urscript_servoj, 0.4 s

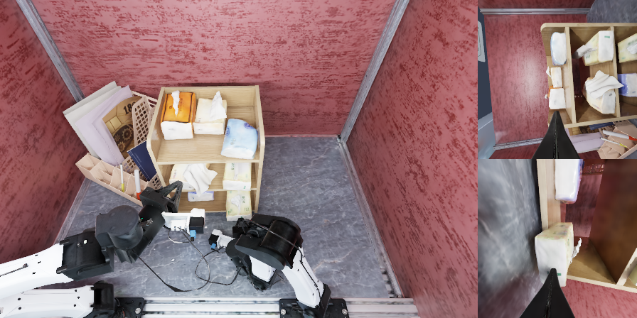R joints 60 120 19 80 53 -73, 284 -90 47, 97 9 -21, 20 3 98, 0. L joints -71 53 53 -8 -47 85, 213 67 377, 91 -40 -11, -9 6 -99, 0. Camera -139 -87 905, 64 1 -77, 1 -100 0
servoj([1.0417, 2.0955, 0.3351, 1.3929, 0.9255, -1.2737]) # right
rq_move(255) # right
servoj([-1.2375, 0.9264, 0.9333, -0.1469, -0.8240, 1.4824]) # left
rq_move(255) # left

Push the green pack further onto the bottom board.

servoj([0.8753, 2.1430, 0.4672, 1.3817, 0.7205, -1.3728]) # right
